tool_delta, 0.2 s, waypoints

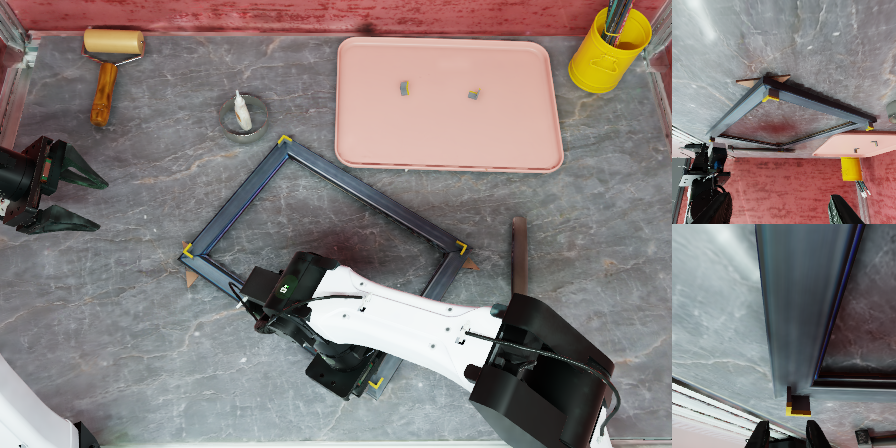R 50 787 121, 31 93 -21, 56 0 83, 17. L -308 685 325, 66 75 -1, 0 1 100, 54. Camera 836, 1 92 40, 100 -1 0

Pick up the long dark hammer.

R452536476503512530508 L500500500500499500499
